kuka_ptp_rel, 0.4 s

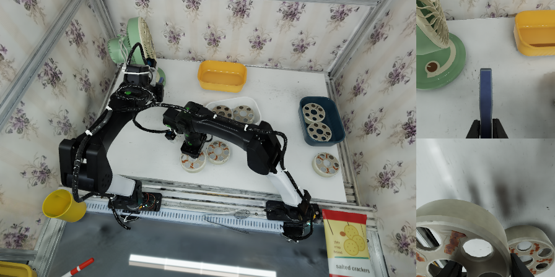R joints 62 132 119 -81 1 -9, 192 81 86, -1 -4 -100, 95 -30 1, 42. L joints -9 79 61 -21 1 0, 402 248 208, 77 -11 -63, -14 -99 0, 10. Camera -196 8 894, 49 3 -87, 7 -100 0

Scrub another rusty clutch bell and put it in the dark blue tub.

R: PTP_REL {A1 -15.35, A2 -11.29, A3 -13.95, A4 2.91, A5 0.24, A6 -10.54}
R: GRIP(0.0)
L: PTP_REL {A1 -15.56, A2 -5.22, A3 -4.36, A4 -0.28, A5 -0.32, A6 -0.28}
L: GRIP(0.0)
